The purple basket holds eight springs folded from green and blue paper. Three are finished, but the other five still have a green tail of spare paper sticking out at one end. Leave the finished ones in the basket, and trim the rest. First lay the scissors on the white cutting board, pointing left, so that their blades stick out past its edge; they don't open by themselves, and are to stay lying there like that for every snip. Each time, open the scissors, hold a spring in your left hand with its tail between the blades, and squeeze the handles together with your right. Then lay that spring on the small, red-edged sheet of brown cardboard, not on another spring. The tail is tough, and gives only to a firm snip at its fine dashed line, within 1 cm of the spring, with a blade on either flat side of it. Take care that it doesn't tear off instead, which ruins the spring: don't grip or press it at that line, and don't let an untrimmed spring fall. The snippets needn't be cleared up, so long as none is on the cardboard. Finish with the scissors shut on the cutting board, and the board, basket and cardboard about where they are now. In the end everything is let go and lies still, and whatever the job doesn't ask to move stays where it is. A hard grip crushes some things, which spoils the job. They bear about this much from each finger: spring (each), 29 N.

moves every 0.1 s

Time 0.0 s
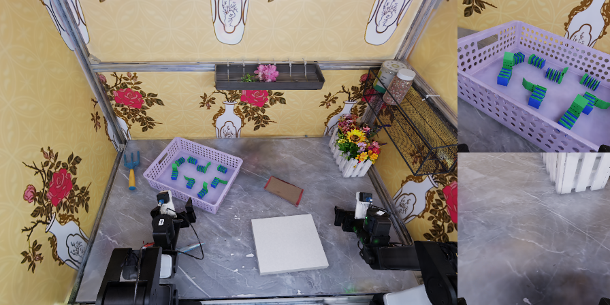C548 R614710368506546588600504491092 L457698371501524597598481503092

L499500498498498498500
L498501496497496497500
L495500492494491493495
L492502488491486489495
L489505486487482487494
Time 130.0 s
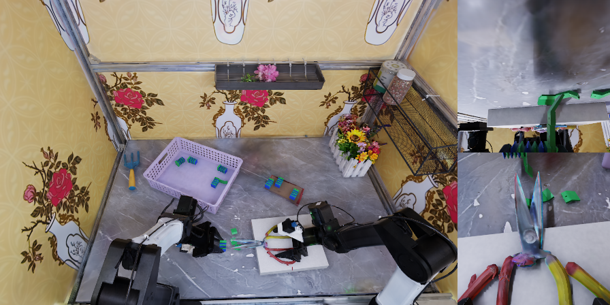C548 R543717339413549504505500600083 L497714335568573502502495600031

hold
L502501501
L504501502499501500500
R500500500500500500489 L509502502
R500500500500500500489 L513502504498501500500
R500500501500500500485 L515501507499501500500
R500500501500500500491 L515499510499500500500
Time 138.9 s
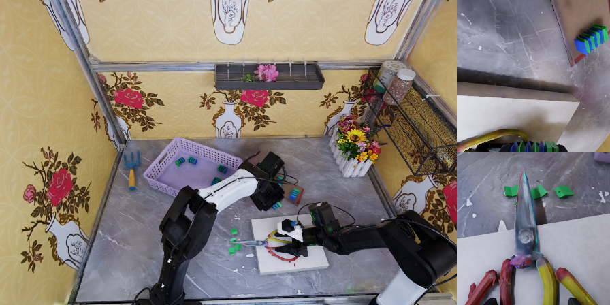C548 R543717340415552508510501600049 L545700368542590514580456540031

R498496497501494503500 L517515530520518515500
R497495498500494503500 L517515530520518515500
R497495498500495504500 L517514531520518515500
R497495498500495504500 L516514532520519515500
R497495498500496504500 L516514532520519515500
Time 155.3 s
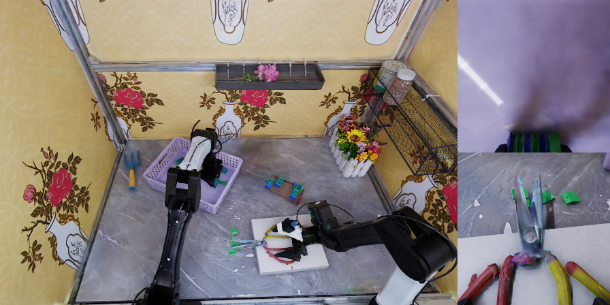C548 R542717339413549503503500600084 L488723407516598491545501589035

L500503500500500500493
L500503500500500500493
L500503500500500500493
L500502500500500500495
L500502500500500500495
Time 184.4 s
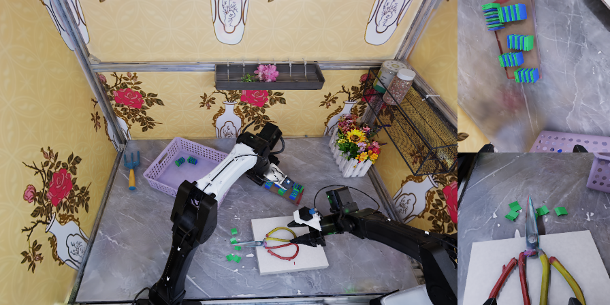C548 R552699339413549502503502600050 L536684387527592529438540432057

hold
hold
hold
hold
hold
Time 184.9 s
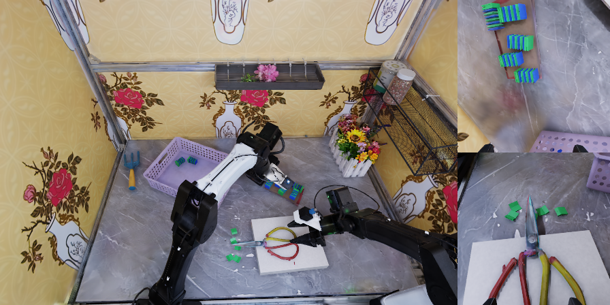C548 R552699339413549502503501600050 L536684387527592529438540432057

hold
hold
hold
hold
hold
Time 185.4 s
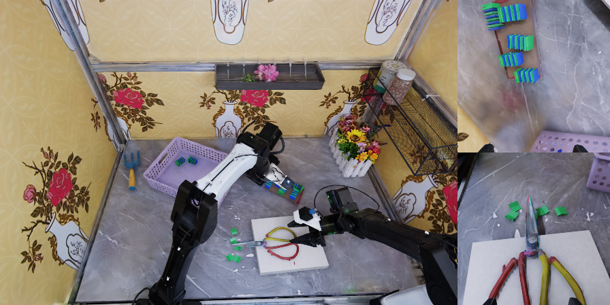C548 R552699339413549502503501600050 L536684387527592529438540432057

hold
hold
hold
hold
hold
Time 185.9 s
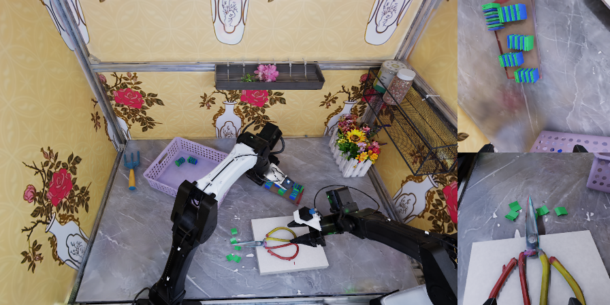C548 R552699339413549502503502600050 L536684387527592529438540432057

done
